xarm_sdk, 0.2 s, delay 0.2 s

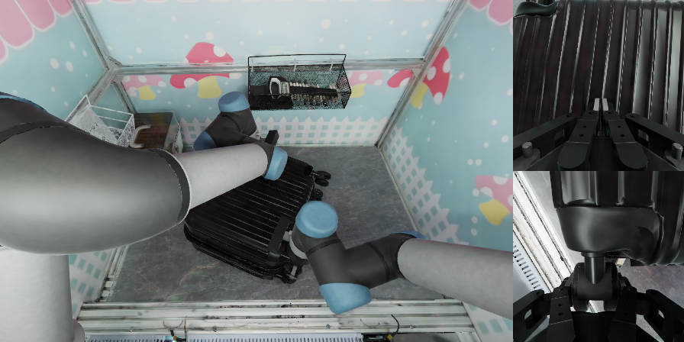R 306 -65 171, 2 3 -100, 90 -44 0, 42. L 586 18 231, -10 -29 -95, -94 34 -1, 1. Camera 82 46 880, 63 -1 -78, -2 -100 -1
right.set_servo_cartesian([306.2, -64.8, 171.2, 179.9, -1.9, 64.2])
right.set_gripper_position(416)
left.set_servo_cartesian([586.4, 18.3, 230.8, -179.5, -17.9, -109.9])
left.set_gripper_position(13)

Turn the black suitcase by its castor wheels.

right.set_servo_cartesian([312.3, -80.9, 174.2, 179.8, -1.9, 68.5])
right.set_gripper_position(16)
left.set_servo_cartesian([588.1, 18.8, 250.5, -179.6, -17.9, -109.9])
left.set_gripper_position(241)
